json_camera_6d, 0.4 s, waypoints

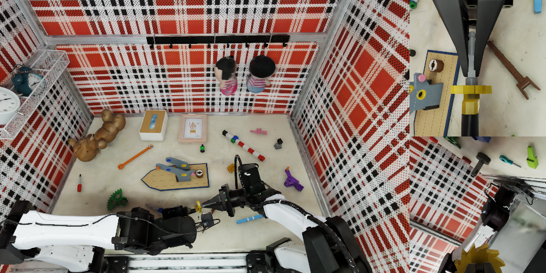R 6 239 758, -95 27 18, 25 96 -11, 8. L -50 252 687, 39 1 92, 25 96 -12, 33. Camera 879, -1 -64 -77
{"right": {"position": [0.006, 0.239, 0.758], "rotation": [0.198, 0.057, 0.979, 0.252, 0.962, -0.107], "gripper": 0.008}, "left": {"position": [-0.050, 0.252, 0.687], "rotation": [0.887, -0.277, -0.371, 0.252, 0.961, -0.115], "gripper": 0.033}}

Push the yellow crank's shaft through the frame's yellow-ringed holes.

{"right": {"position": [0.005, 0.239, 0.758], "rotation": [0.199, 0.053, 0.979, 0.259, 0.960, -0.104], "gripper": 0.000}, "left": {"position": [-0.052, 0.249, 0.691], "rotation": [0.887, -0.270, -0.375, 0.254, 0.963, -0.092], "gripper": 0.033}}
